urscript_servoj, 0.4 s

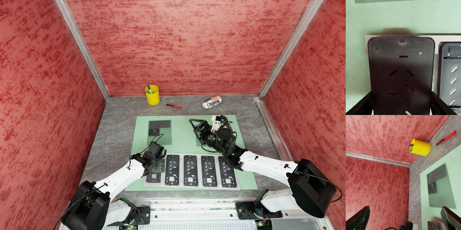R joints 40 83 40 35 0 77, 347 -24 222, 77 62 -15, 5 -29 -96, 94. L joints -32 74 36 -34 -7 -27, 224 186 42, 32 -6 -94, -8 -100 4, 74. Camera -86 87 883, 61 -1 -79, -4 -100 -2
servoj([0.6914, 1.4466, 0.6930, 0.6128, 0.0015, 1.3375]) # right
rq_move(1) # right
servoj([-0.5603, 1.2960, 0.6358, -0.5865, -0.1162, -0.4749]) # left
rq_move(56) # left

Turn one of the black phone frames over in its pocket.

servoj([-0.5645, 1.3539, 0.6459, -0.5908, -0.1224, -0.4851]) # left
rq_move(74) # left
